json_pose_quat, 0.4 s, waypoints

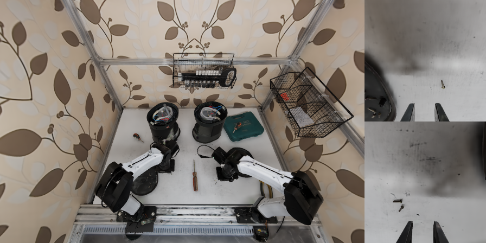R 170 -159 53, 0 0 -100, 5 -100 0, 22. L 210 163 52, 0 1 -100, 2 -100 -1, 22. Camera -97 55 909, 61 2 -79, 1 -100 -2
{"right": {"position": [0.170, -0.159, 0.053], "rotation": [0.002, 1.000, 0.025, 0.002], "gripper": 0.022}, "left": {"position": [0.210, 0.163, 0.052], "rotation": [0.003, -1.000, -0.008, 0.002], "gripper": 0.022}}

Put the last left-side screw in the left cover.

{"right": {"position": [0.154, -0.121, 0.023], "rotation": [-0.002, 0.993, -0.115, 0.000]}, "left": {"position": [0.208, 0.133, 0.023], "rotation": [0.002, -0.994, -0.114, 0.002]}}
